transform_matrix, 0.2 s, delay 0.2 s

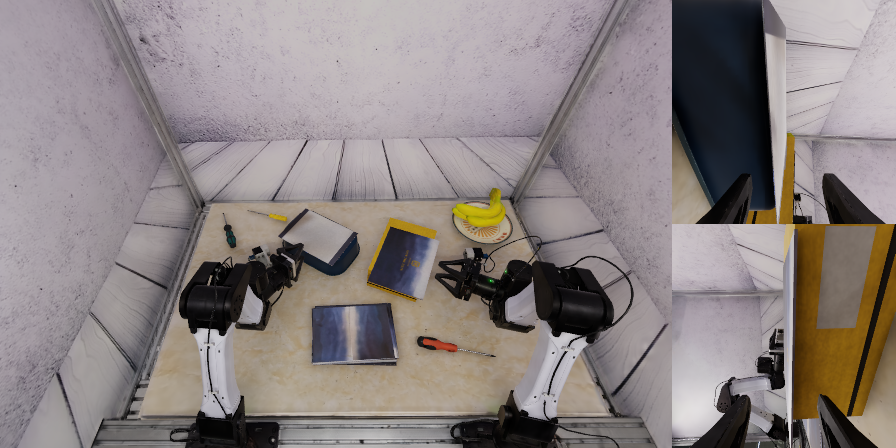R 384 -220 96, 45 89 -5, -3 -4 -100, 51. L 461 180 83, 82 -56 -9, 7 -5 100, 49. Camera -130 58 880, 66 1 -75, 0 -100 -2
right matrix: 0.894 -0.029 0.447 0.384 -0.448 -0.037 0.893 -0.220 -0.009 -0.999 -0.046 0.096; gripper: 0.051
left matrix: 0.566 0.071 0.821 0.461 0.824 -0.050 -0.564 0.180 0.002 0.996 -0.087 0.083; gripper: 0.049

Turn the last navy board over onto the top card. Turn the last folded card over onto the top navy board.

right matrix: 0.887 -0.021 0.461 0.394 -0.461 -0.041 0.886 -0.202 0.000 -0.999 -0.046 0.089; gripper: 0.050
left matrix: 0.554 0.073 0.829 0.475 0.833 -0.049 -0.552 0.169 0.000 0.996 -0.087 0.072; gripper: 0.050
